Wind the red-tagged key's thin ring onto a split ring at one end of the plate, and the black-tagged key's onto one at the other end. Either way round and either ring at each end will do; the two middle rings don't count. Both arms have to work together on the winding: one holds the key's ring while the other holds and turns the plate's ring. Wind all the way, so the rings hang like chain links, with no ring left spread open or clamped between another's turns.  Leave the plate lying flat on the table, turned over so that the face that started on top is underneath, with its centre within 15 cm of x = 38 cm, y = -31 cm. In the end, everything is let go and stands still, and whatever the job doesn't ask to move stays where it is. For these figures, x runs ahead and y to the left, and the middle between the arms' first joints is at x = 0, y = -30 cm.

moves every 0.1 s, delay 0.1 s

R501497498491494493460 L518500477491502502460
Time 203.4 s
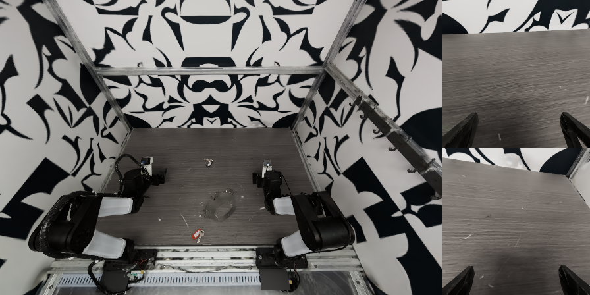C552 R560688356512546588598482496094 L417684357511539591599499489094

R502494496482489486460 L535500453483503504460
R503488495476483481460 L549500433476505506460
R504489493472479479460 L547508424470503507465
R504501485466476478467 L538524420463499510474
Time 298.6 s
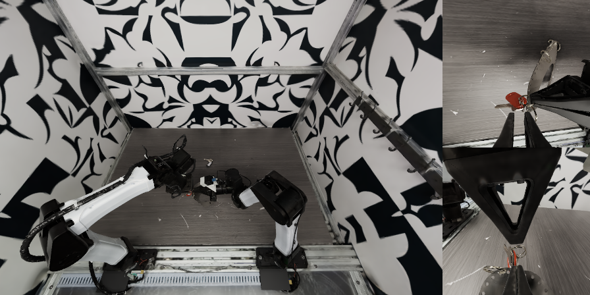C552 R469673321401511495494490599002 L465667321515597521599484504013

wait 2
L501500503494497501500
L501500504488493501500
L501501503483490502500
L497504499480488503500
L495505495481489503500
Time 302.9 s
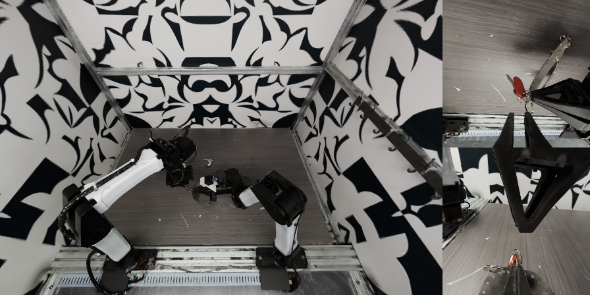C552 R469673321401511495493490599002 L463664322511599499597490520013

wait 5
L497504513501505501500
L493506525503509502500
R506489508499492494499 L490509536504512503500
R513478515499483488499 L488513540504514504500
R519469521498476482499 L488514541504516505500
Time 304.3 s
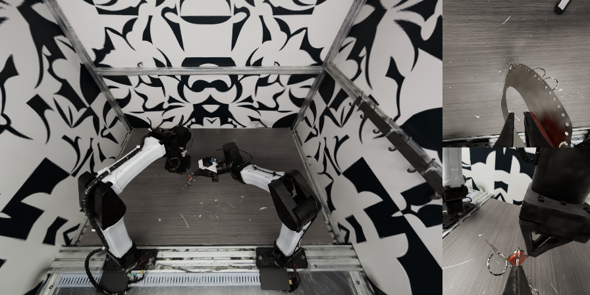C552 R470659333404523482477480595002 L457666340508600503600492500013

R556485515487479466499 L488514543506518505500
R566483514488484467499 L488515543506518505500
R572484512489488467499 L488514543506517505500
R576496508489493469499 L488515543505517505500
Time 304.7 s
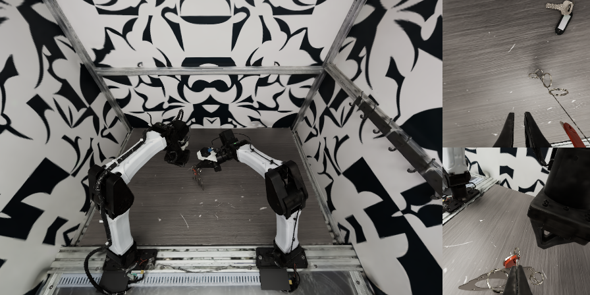C552 R473657343411538476467482593002 L454669352506600508599495484013

R577510502487497472499 L488515543505517505500
R576524497485501476499 L491513530504513504500
R566536492483504481499 L495511516502509503500
R552538491483506486499 L498508507501505502500
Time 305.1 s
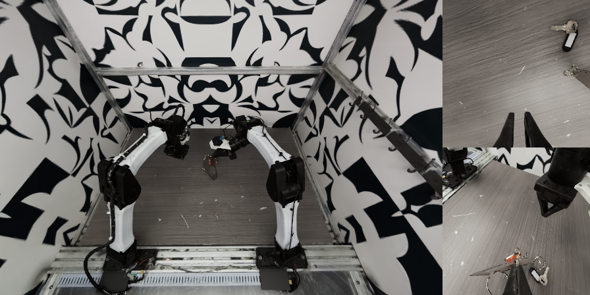C552 R493653353419555481467484593002 L450671363505599512596499471013

R544533496485508490499 L500508505500503501500
R542527501488510493499 L500508505
R544524506490512495499 L500508505
R547532508491513494499 L500507505
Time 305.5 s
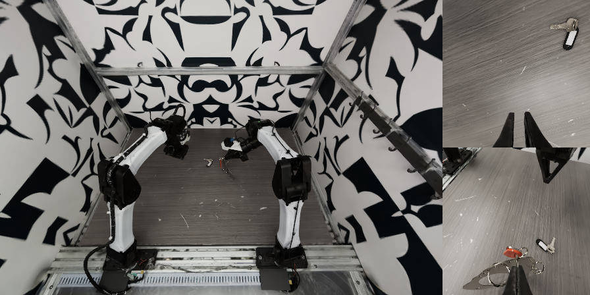C552 R506660356421560485475491597002 L450671363505599512595499468013

R548543510491513492499 L500506504
R547554510489513491499 L513511506
R547564509487512489499 L526514508
R543572505485511487499 L537519510
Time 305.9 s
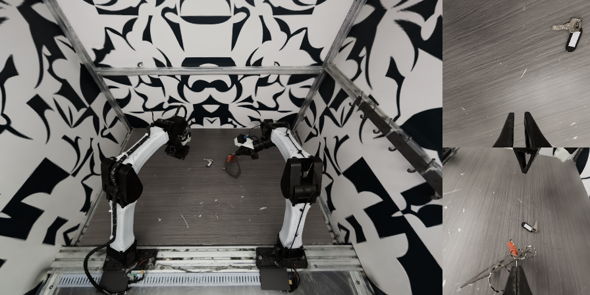C552 R520661364419559501490485598002 L451674365504599511594500467013

R539576502483511487499 L545523507
R529565501485509490499 L546522506
R522554500488507492499 L543520507
R520551499489507492499 L541519508500497500500
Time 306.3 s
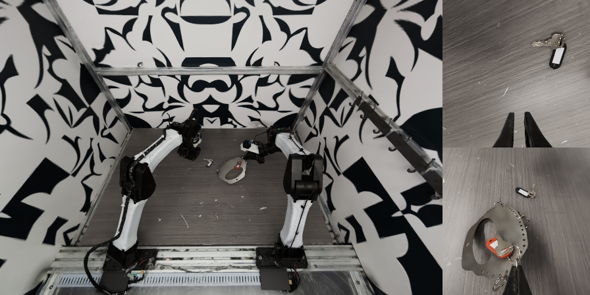C552 R531677368427568506499490600002 L464682369504599512594500465013

R518553496488507492499 L539520505499497501500
R518555495488507492499 L538522502498497501500
R519555495488507493499 L537523498497497502500
R514545492488505495499 L523517494496497502500
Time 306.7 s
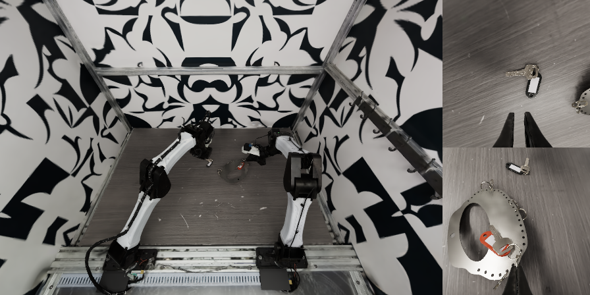C552 R536687372434574510504490599002 L478688375506599516594500465013

R509535489488504497499 L509510489495497503500
R504526486488502499499 L496504485493497504500
R501522483488502500499 L495498489495497503500
R501522482487501501499 L497498493497497502500
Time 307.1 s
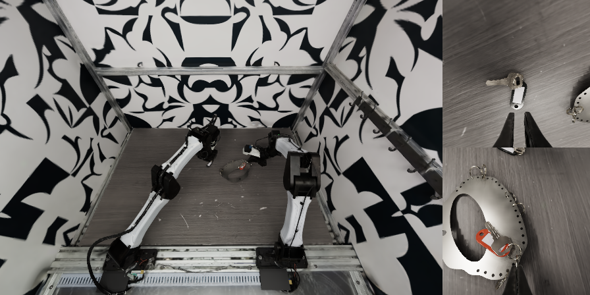C552 R539691374437577513507489599002 L483692374506599514594500465013

R501522482487501501499 L498499494497497502500
R500520482488501501499 L499499496498498502500
R500513485491501501499 L500499497
R500504490495501501499
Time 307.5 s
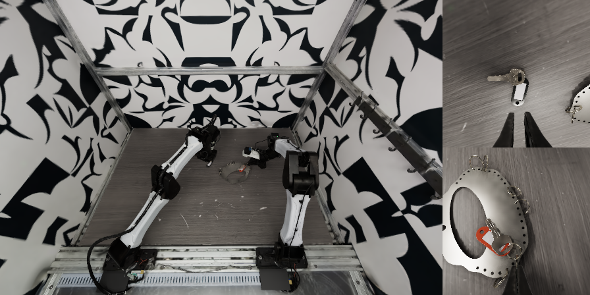C552 R539696371437577507507497600002 L483692373504599513594500467013

R500499496
hold
L501499501
L501499501
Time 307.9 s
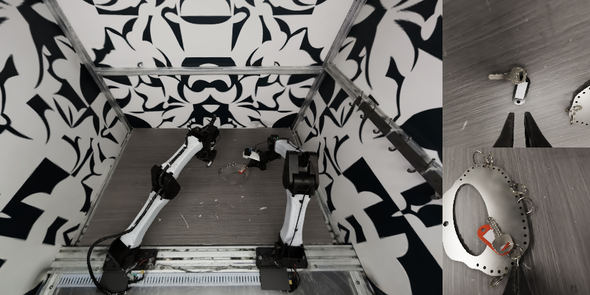C552 R539697369437577505508500600002 L482692373504599513595501468013

R499498501 L501499501
R499498501 L501498501
R500498501 L501499501
R500498501
R499498501
R499498501
R499498502
R499498502
R499498502
R499498502
R499498501
R499498502
R499498502 L501500501500500499500
R500498501 L502501504500500497500
R500498501 L505503508500500493500
R500498501 L508505513501500489500
L511508518501500485500
L511512523501500481500
L509517523501501479500
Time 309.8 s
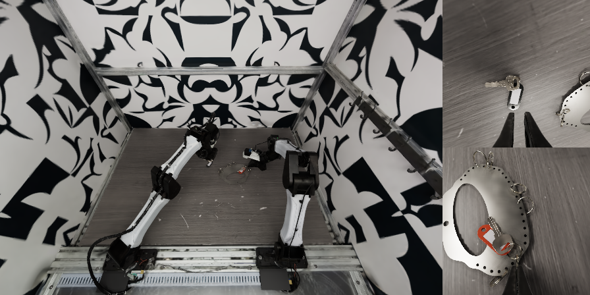C552 R539697369437577505508500600002 L485690377513598516594493468013

L507517519500503477500
L509512518502504474500
L510505517507505471500
L508501514510505470500
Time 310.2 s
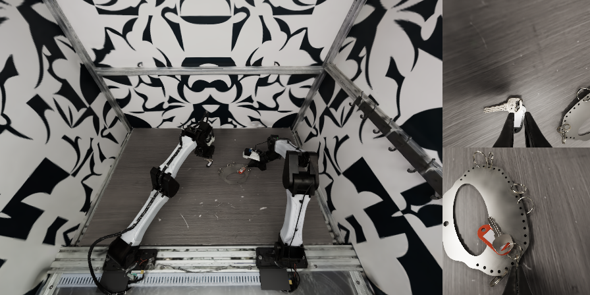C552 R539697369437577505508500600002 L485694383529595514592476469013

L506501509512506468500
L502501505514506467500
L497500499516505467500
L496499493518505467500
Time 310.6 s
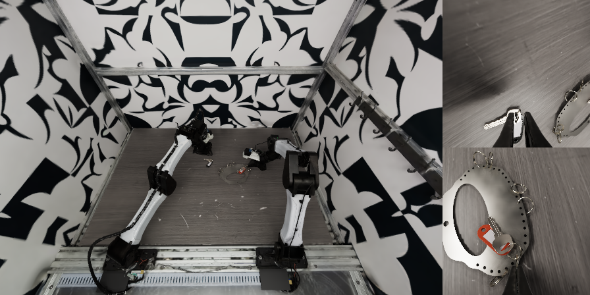C552 R539697369437577505508500600002 L485694387547588511584460464013

L496497487520503468500
L497496481522501470500
L498498479522497473500
L498499478522495475500
